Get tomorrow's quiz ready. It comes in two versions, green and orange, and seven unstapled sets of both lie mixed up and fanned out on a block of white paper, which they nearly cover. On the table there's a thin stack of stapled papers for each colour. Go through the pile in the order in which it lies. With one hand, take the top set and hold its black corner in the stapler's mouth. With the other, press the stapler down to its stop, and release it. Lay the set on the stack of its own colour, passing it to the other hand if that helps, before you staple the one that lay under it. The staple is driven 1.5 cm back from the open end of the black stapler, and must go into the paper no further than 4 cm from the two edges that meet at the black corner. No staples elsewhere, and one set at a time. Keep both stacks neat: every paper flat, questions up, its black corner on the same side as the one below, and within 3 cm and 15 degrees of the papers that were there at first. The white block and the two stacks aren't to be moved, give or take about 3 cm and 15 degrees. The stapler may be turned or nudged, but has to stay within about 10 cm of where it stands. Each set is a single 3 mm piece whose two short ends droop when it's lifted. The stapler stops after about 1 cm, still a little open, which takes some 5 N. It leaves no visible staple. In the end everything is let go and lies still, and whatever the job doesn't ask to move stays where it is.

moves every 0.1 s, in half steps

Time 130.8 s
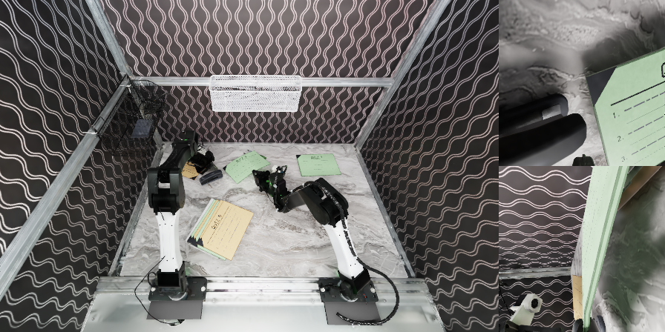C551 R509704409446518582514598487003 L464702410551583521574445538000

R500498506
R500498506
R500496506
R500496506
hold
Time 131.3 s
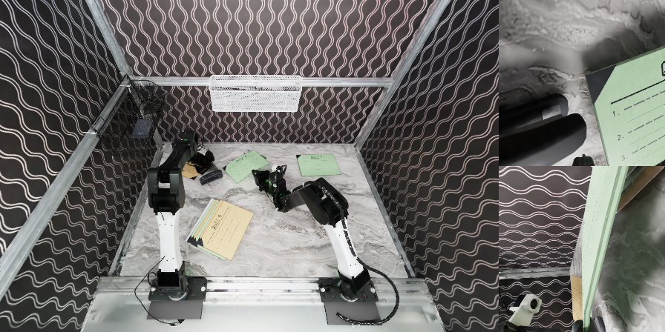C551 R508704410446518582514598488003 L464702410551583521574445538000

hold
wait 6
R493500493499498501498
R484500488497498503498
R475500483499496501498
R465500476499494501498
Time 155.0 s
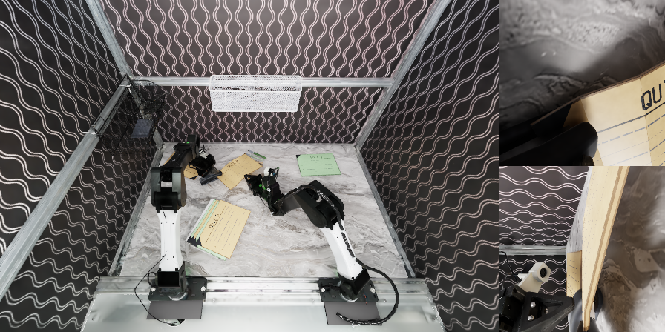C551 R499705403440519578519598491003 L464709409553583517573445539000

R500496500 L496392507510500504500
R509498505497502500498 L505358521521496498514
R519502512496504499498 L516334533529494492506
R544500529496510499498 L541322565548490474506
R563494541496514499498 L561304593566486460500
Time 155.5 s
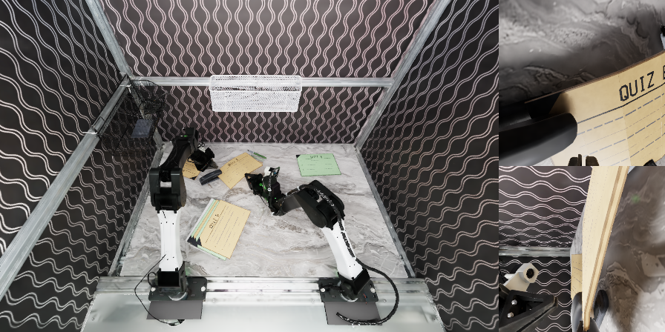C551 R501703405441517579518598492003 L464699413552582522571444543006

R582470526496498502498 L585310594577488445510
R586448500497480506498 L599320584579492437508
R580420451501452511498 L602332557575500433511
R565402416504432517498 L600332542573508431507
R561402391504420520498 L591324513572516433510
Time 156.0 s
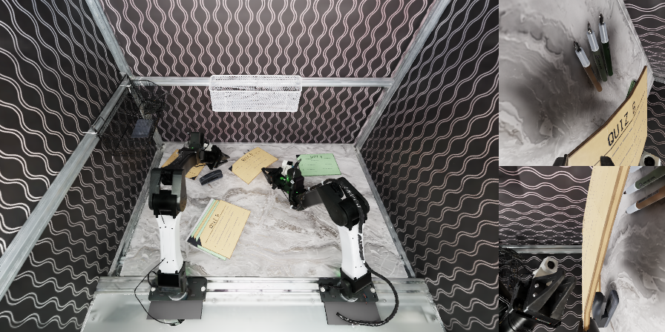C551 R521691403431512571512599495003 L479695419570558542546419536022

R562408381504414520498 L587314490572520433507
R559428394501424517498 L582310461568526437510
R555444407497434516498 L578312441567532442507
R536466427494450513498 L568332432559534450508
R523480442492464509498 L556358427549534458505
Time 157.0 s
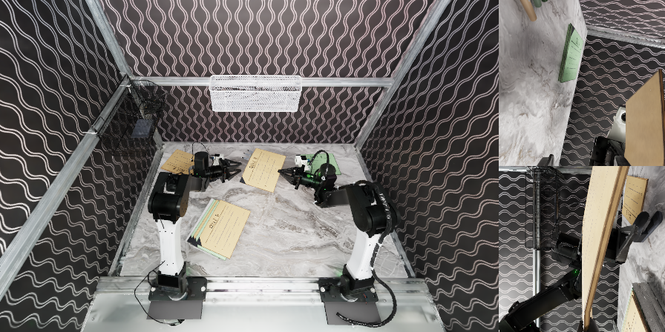C551 R534675387407499537500600502003 L493691403590520538512404524038

R502506491493496499498 L514390491538512491500
R503506494493498499498 L512396490535512491500
R503508497493500499498 L512398490534512493500
R503510500493500499498 L511404491532510494500
R503510500494500500498 L508420494528506496500
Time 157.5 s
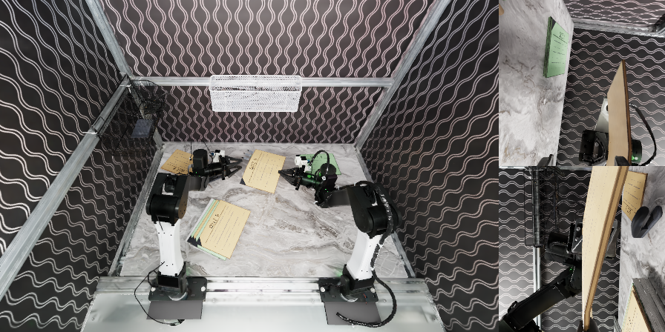C551 R534675386407500536500600500003 L494684403592515536510402516038

R501506501 L506448497520504496500
L501478501510502498500
L499498504
L497504506
L497504506
L497504506
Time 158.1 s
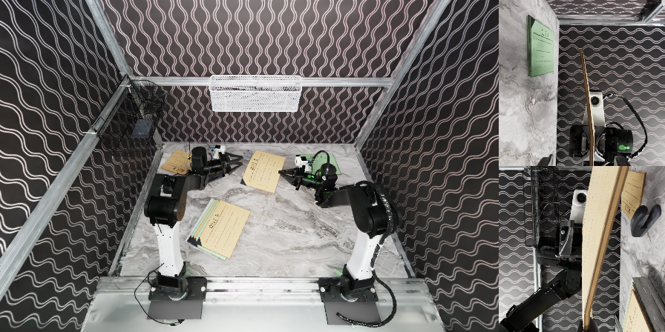C551 R535676386407500536500600498003 L495677402593510534508401506038

L497504506
L499506504
L499508504
L497510503
L499510501
L499510501
L511508497497502500500
L522506490497504500500
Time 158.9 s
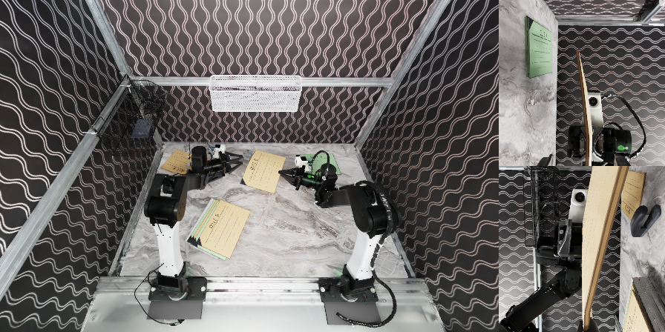C551 R535676386407500536499600499003 L495676402593510534508401506038

L539504481499508501500
L554504473499512501500
L551502473499512501500
L543500477501508501500
L522498488501504501492
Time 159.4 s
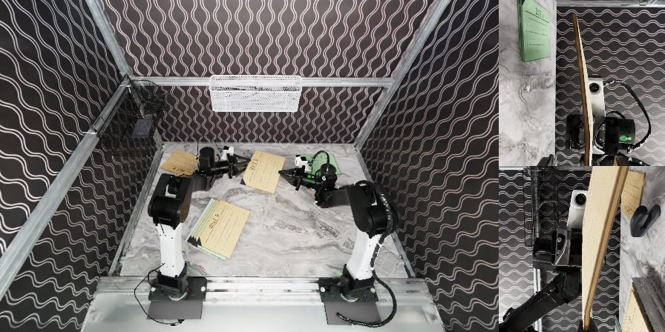C551 R535676386407500536499600499003 L504676397596510527509401506036

L510498495501500501492
L503498500501500501495
hold
hold
hold
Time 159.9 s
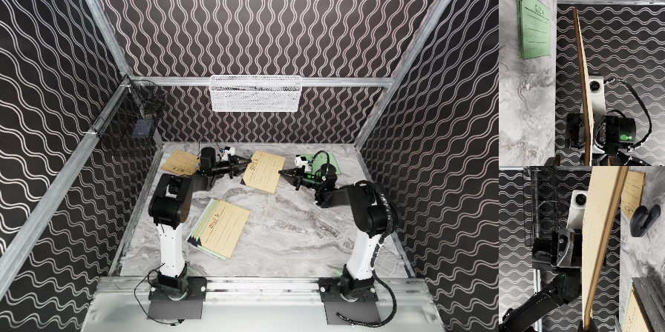C551 R535676386407500536500600499003 L505677397596511526509401507031

L501496499503498500470
L500496500503500500470
L501496499503500500488
hold
hold
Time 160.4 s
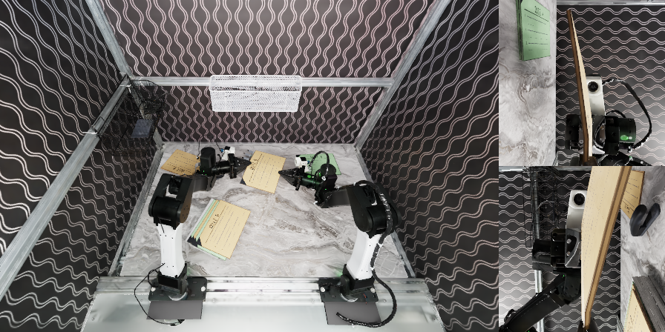C551 R535676386407500536499600497003 L505676397596510527509401506003

hold
R500498500504500498533
R500498500504500498534
R500498500501500499522
hold
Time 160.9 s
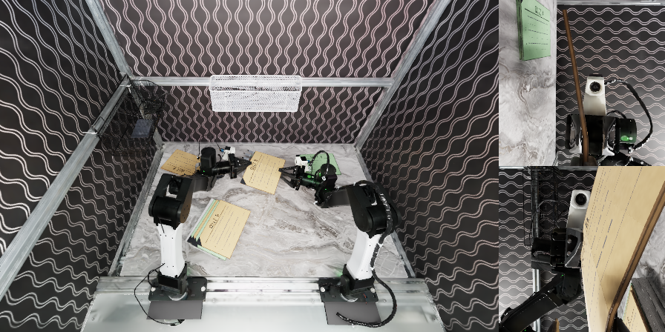C551 R535676386407500536500600500035 L505676397596511527509401506003

hold
hold
hold
R513504495493500499500 L487498502
R522506490491500498500 L476498508
R541516464488500486500 L444500517501488501498
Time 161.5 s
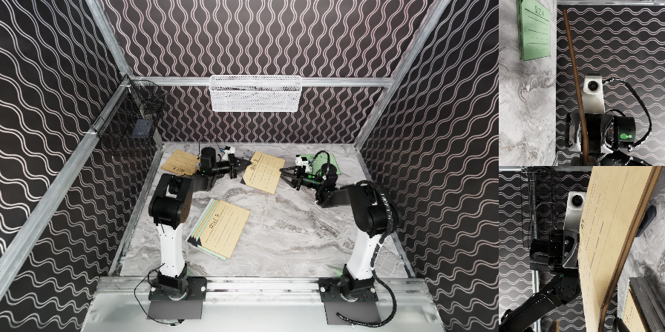C551 R536677387407501536500600498035 L505676397596511527509401506003

R551524438488500478500 L413502524501478501498
R527532405487500472510 L370506536503452503498
R496542391492502471510 L345504546506430505498
R460562383492504473507 L335496550510418507498
R436572386493508478500 L333488553513414506498
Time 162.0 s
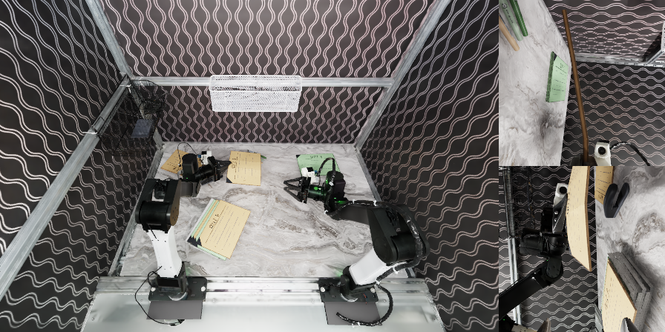C551 R539678371408515537514599495045 L482681402583515553510401513003

R427578396496512486500 L328486555513412506498
R428572407501516493500 L326490552510412507498
R429554417506520500500 L321494551509410508498
R427540423509522505500 L320498547508410510498
R427538426507522507500 L321504543506410511498
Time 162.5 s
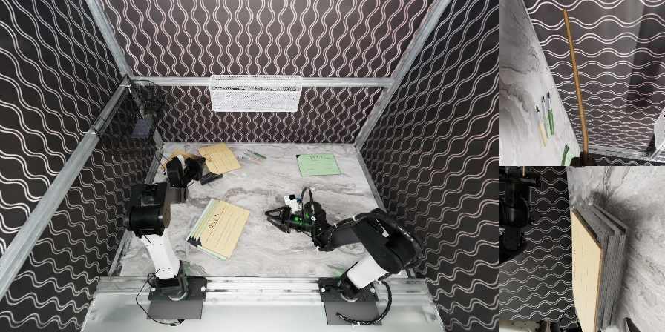C551 R521695345409524534523597491046 L451684411543519588510402517003

R428538424505520507500 L319512538505412513498
R433536434502518507500 L326532534499416516498
R435532444502516507500 L329554534495420517498
R442520474502516510500 L351572533490432517498
R443504503505516513500 L370574530490442517498
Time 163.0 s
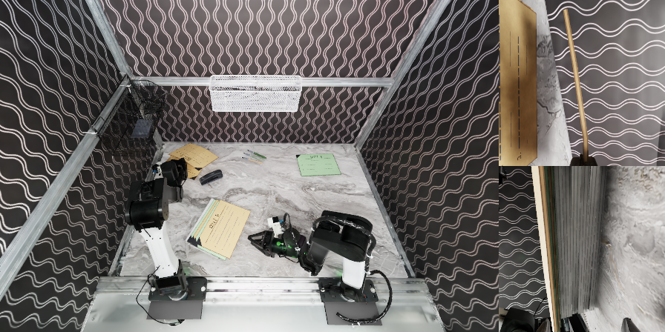C551 R502708325410528533526596491046 L420694418492526596509404527003

R449488527505516515500 L407568519494460513498
R455488532504514514500 L437566513499472510498
R466496523500510508500 L459554506502484507498
R471504517499506504500 L473538508506490505498
R486500509499504504500 L478512510509494505498
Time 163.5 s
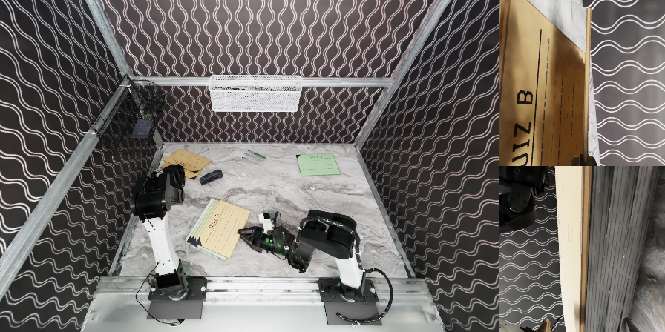C551 R493705331410519538518598493046 L413706419480531593509406533003

R496496504499504504500 L479502508509494505498
L480500507506494505498
R504504498 L480500507506494505498
R504504498 L482502505504494504498
R504504498 L482502505504494504498
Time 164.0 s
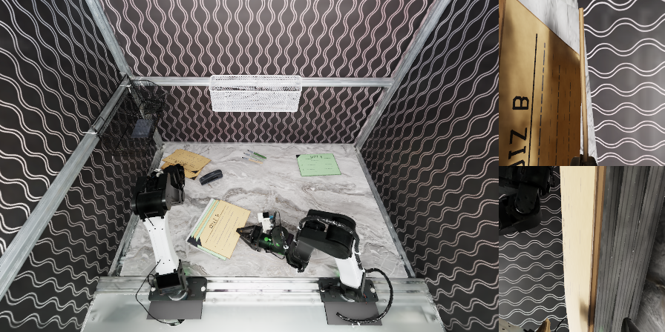C551 R492704331410518539517598494046 L412706420479529593509405531003

R504504498 L483504504503496503498
R504504498 L487500502
R503504497 L493498502
R503504497
R504506498
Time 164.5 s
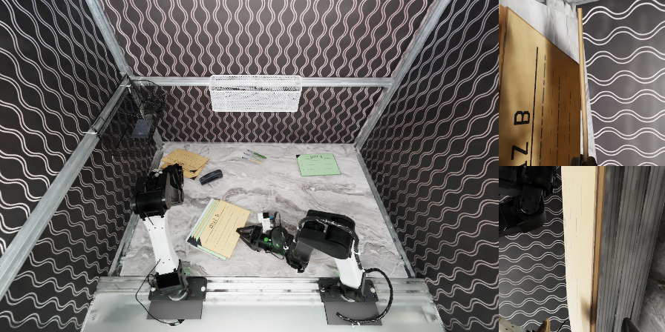C551 R492704331410517539516598493046 L410706420476527593510405530003

R504506498
R504506498
R504504498
hold
hold
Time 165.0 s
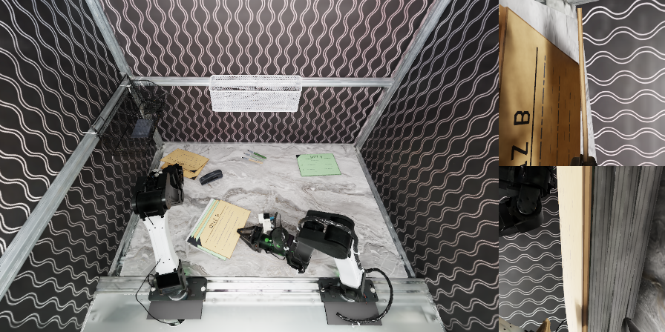C551 R493705331410518540517598492046 L410706420476527593510405530003

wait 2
L501506499497500497514
L501510499497500494505
R500498500501500499495 L501528499489496485508
R500498500501500499495 L501544496483494474500
R500498500500500500491 L501562493476492464505
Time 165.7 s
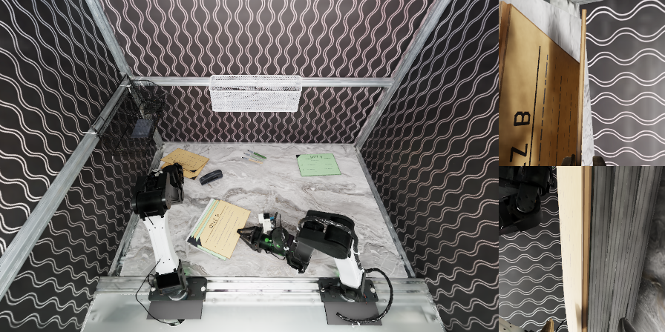C551 R493705331410518540517598492040 L410707421476529593505405531012

R500498500500500500494 L501574487471488457500
R500498500500500500461 L504550474477492466500
R500498500500500500464 L508524461486494477500
R499482501501500499486 L522508425488498484500
R501480499498500493500 L532494397488500489500
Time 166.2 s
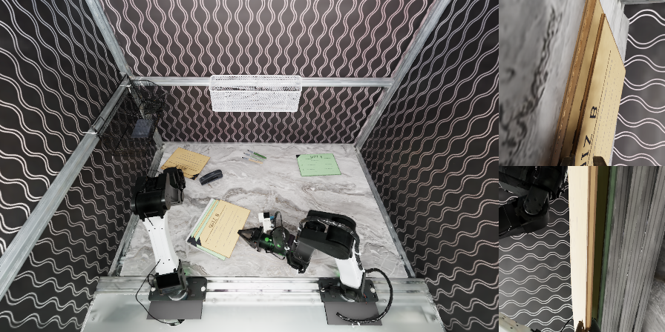C551 R492702331410515540514599494004 L411715414477543588491410542013

R503450506498502493500 L560456395475516488495
R508432512497502492500 L583428408463530488495
R521442554497512494497 L601422446450554498495
R530448595500520500497 L619450465441576508500
R536476636503530503497 L619510482431590516496
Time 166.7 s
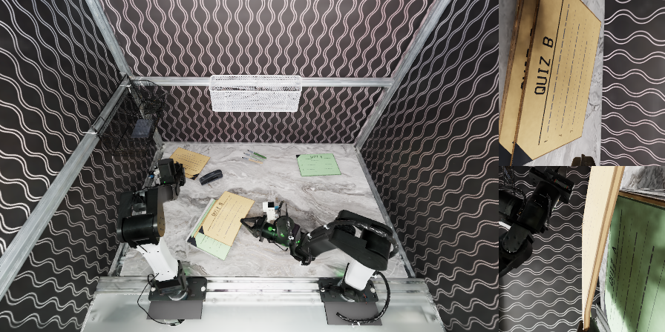C551 R497689341413515548513599493003 L423693408495553585505416553001

R538484648506532508497 L618552480424596518500
R536490651509530508497 L615566472429602516500
R534492653510530509497 L614566466433606512500
R536500651509530505497 L615548453441608506500
R536510651507530501497 L616526446449608500500
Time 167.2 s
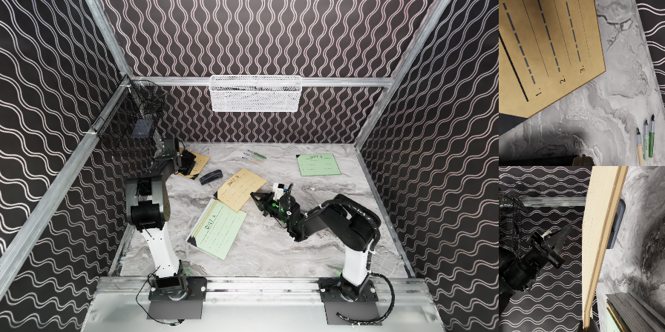C551 R506691372428514568510599491003 L440696415528576558550436559000

R540520652507530498497 L618510445460602491500
R541528654507530495498 L618504445467594486500
R537536650504530493498 L611528444470572489500
R531538642502530491498 L604548445471552493500
R501540609501520490498 L584558444471532496500
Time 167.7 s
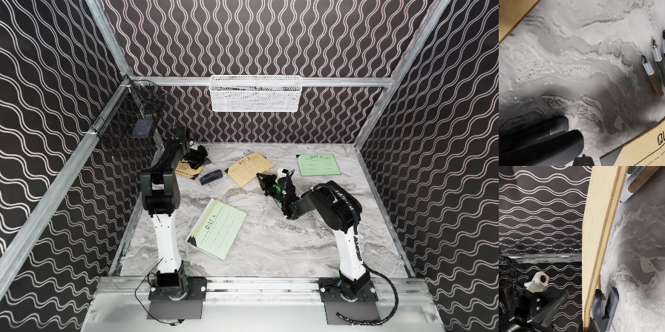C551 R514697401443513581511599491003 L457698415550581532573441536000

R478546580497510489498 L563552455476516500500
R468544550495504490498 L535530464480508498500
R465540530494500492498 L518516471484504499500
R474528514494498495498 L507514471486500498500
R483516509 L506514473486500498500
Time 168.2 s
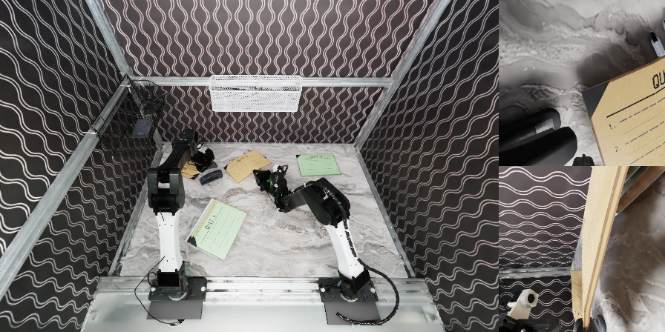C551 R510703409446519582515598487003 L463701413551582527575443534000

R493508507 L506512473486500498500
R495504509 L506512473486500498500
R495500509 L504512474486500498500
R495500509 L503510479489500498500
R496500507 L503508484491500498500
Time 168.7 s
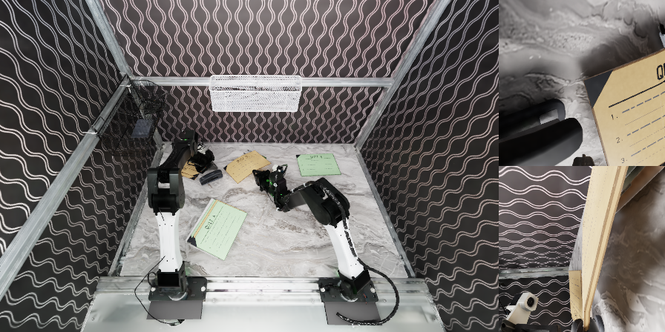C551 R509704410446519582515598487003 L463702411551583523575444536000

R497502506 L504506490
L503506494
L503504497
hold
hold
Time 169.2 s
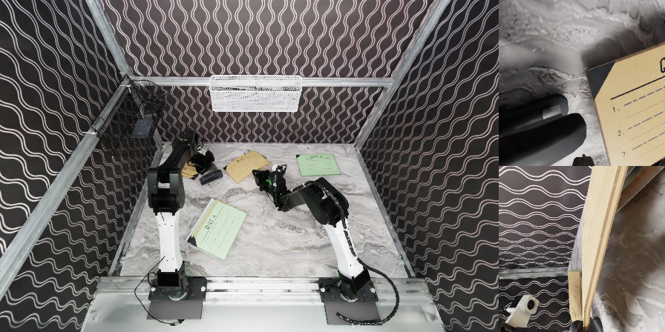C551 R509704410446520582515598487003 L464702410551583522574444537000

hold
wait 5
R491498495
R484498488500496503498
R472498480501494501498
R462498474501492501498
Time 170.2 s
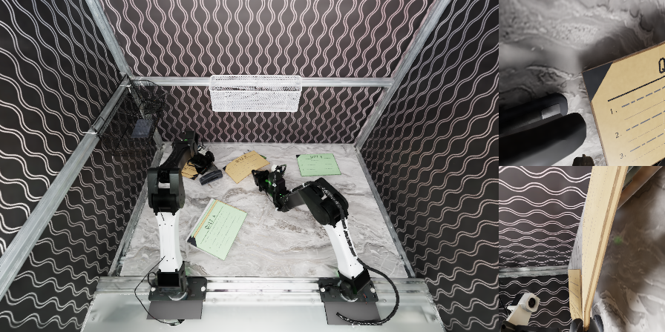C551 R507704409445519582516598487003 L464703409552583521574444537000

R456498468503490500498
R456498468503490497498
R463498472504490496498
R468498476503492497498
R479500484503494497498
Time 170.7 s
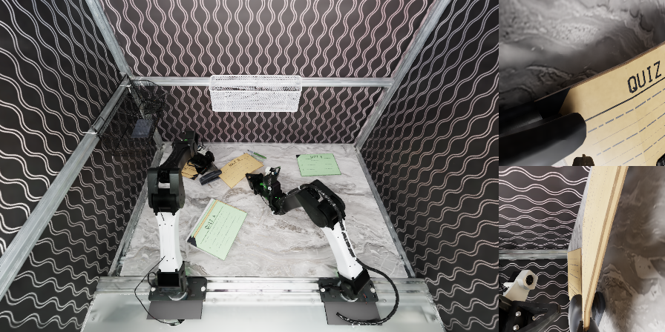C551 R500704404441519578518598489003 L464703409552583521574444537000

R487498491
R494498495
R496500496
R496500496
R496500496
R496500496
R496500496
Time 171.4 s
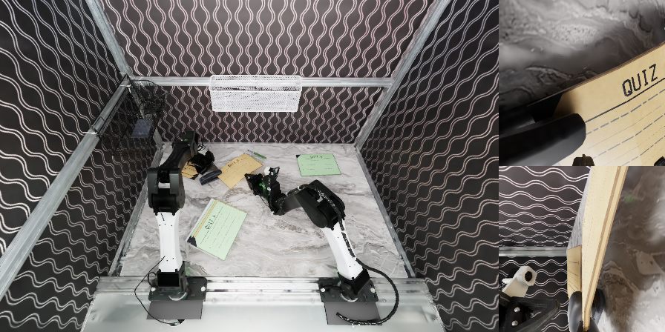C551 R499704404440519578519598490003 L464703410552583522574444537000

R497500497
hold
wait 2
L500510497497500500500
L500522497494500500500
L500536494492500500500
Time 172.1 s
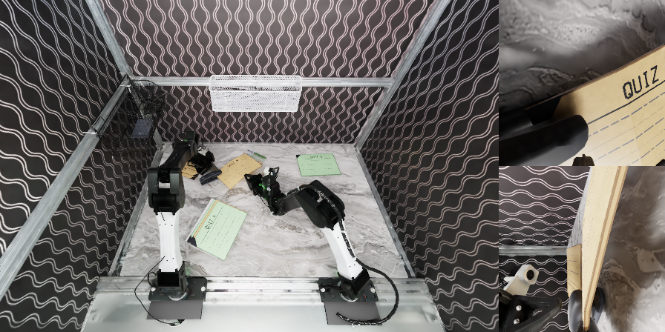C551 R499704403440519578519598490003 L464703410552583521574444537000

L500546492489500501500
L498544490489500501500
L498540490490500502500
L497536489490500502500
L497534489490500502500
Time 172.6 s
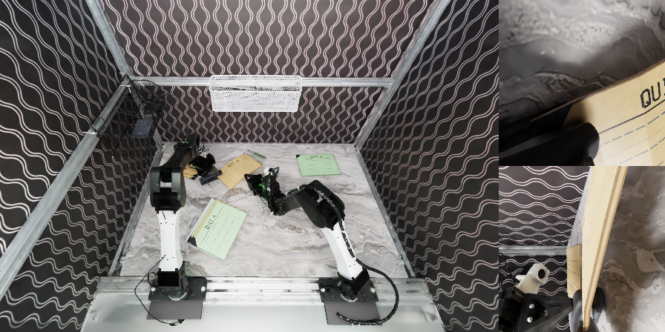C551 R499704403440519578519598490003 L464708409553583518573444539000

L494530489490498505500
L495528487490498505500
L492528488490498505500
L492528488490498505500
L492528488490500505500
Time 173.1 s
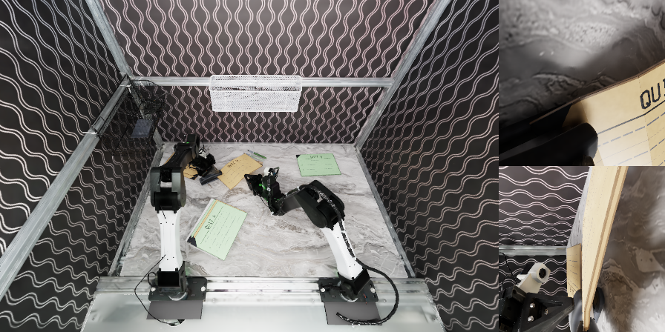C551 R499705403440519578519598490003 L465709409554582518573444539000

L495526487490500505500
L495522487492500503500
R500494500 L494516489493498505500
R500494500 L492516490493498505500
R500494500 L494516489493500505500
R500494500 L494516489493500505500
R500494500 L494516489493500505500
R500494500 L494514489493498505500
R500494500 L492514490493498505500
R500494500 L494516489493498505500
R500494500 L492514490493500505500
R500494500 L494516489493500505500
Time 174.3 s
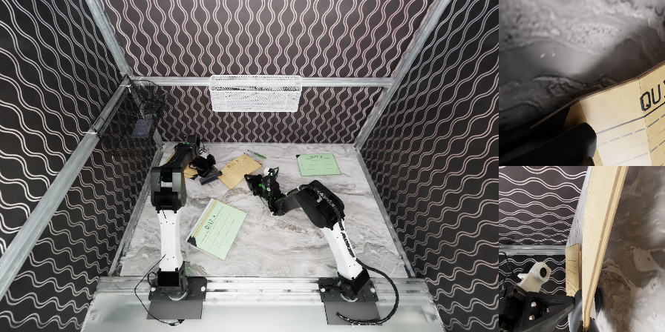C551 R499705403440520578519598490003 L465709410554582518573444539000

R500494500 L494484495499500504500
R500494500 L494452500506498505500
R500494500 L494420503507498504500
R500496500 L495390506510498504500
R509494505500502503498 L504354520520496499514
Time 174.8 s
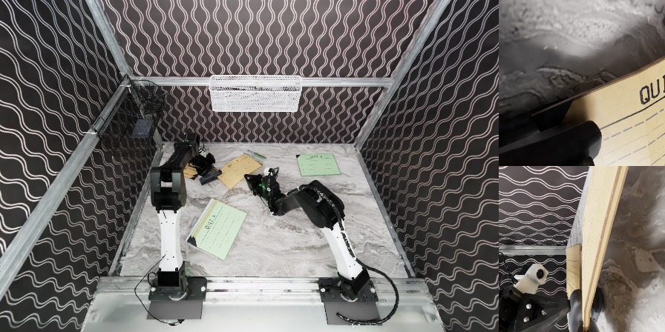C551 R499705403440519578519598490003 L464707409552584516574446541000

R519494512500504503498 L517328532529494492506
R542492528499510501498 L541312565550490472506
R563488541500514500498 L564296593569486457500
R582466523499498504498 L587302595577490443510
R585444496500478508498 L602310587580494435508
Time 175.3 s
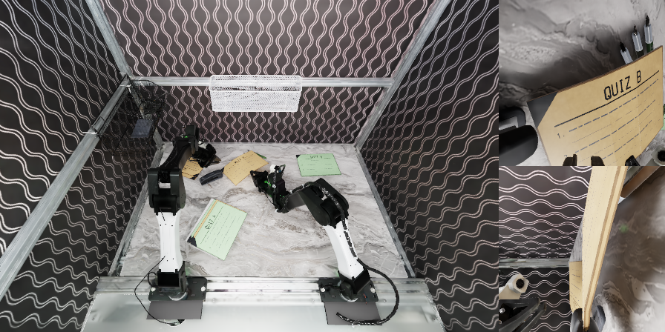C551 R509702407443518580517598490003 L469695417557575533563434541012

R580418448502452513498 L605326557576502431511
R565398416506434517498 L601326538573508429507
R560400392508422521498 L595318508572516430510
R560408384508418521498 L589304489573522431507
R559432397505428518498 L583302459572530436510
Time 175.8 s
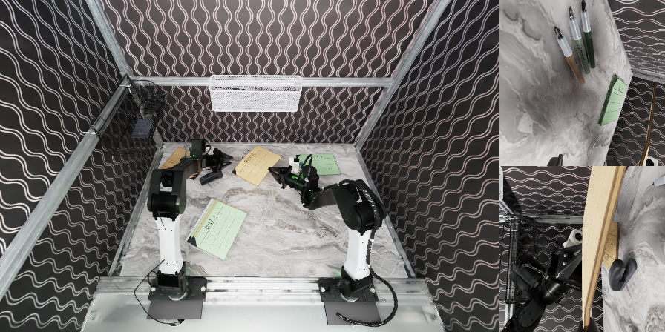C551 R528683396419507558507600499003 L483694417576547545535412533029

R555448410499438516498 L579304440569534439507
R536466433496454510498 L567328429560536449508
R523478448495464509498 L557352422550536457505
R507492463493476505498 L544370437544532467500
R500504476493484502498 L534384447538528473500
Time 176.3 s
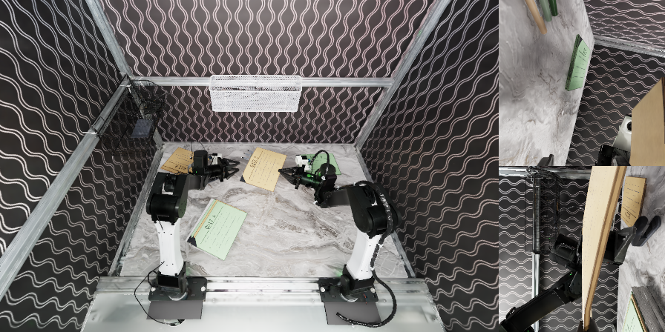C551 R535675388408500538500600502003 L491691404588525540515404525038

R498508485492492500498 L525378469540522480500
R501508490494496500498 L522380479540520485500
R503508494494498500498 L518382486540518488500
R503508494493498499498 L515388487538516491500
R503506497494498500498 L515390487538516491500
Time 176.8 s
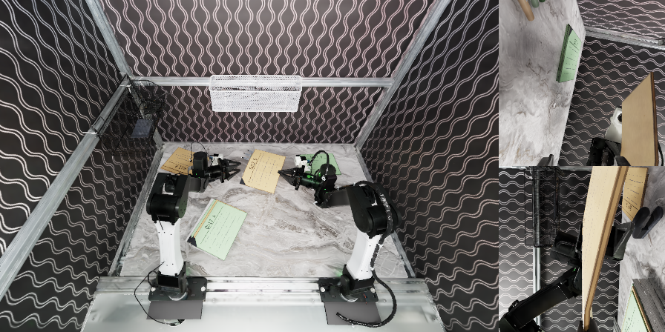C551 R534675386407499536500600501003 L492689403590520538511403523038

R501506499 L515392487536514493500
R503508500 L512398490534512493500
R501508501 L510414492529510494500
R501506501 L507444498522506496500
R501506501 L503474503511502499500
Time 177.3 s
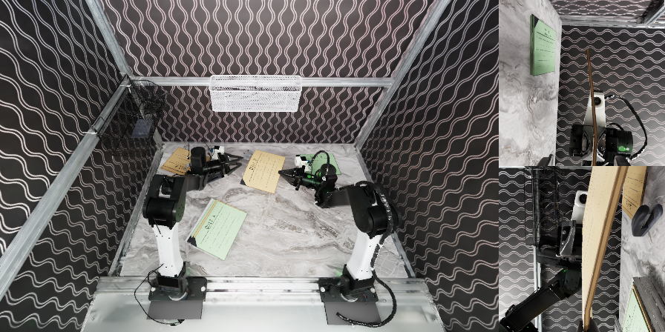C551 R534676386406500535499600499003 L494677401593511535509401508038

R500506500 L502496504
R500504500
L499502504
L499502504
L497504503
